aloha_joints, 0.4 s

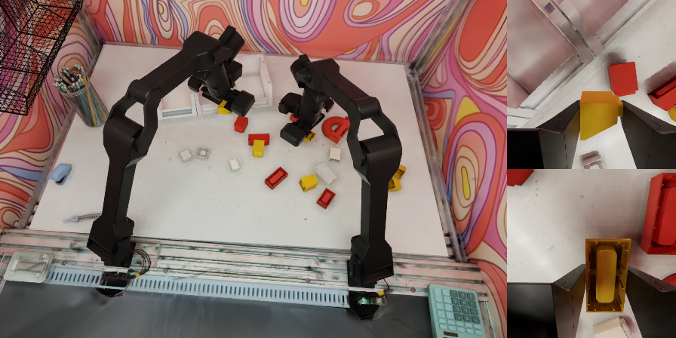R joints 21 125 102 -68 0 -34, 387 -155 41, -1 0 -100, 82 -57 -1, 27. L joints -28 127 117 -69 1 1, 422 81 99, 17 -11 -98, -48 -88 2, 28. Camera -159 -29 811, 47 2 -88, 8 -100 2
[-0.480, 2.215, 2.050, -1.200, 0.019, 0.021, 0.33, 0.369, 2.179, 1.775, -1.183, 0.002, -0.596, 0.32]

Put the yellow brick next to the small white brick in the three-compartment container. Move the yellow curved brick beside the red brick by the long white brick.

[-0.211, 2.245, 2.168, -1.088, 0.140, 0.708, 0.00, 0.695, 2.029, 1.638, -1.182, 0.001, -0.621, 0.00]
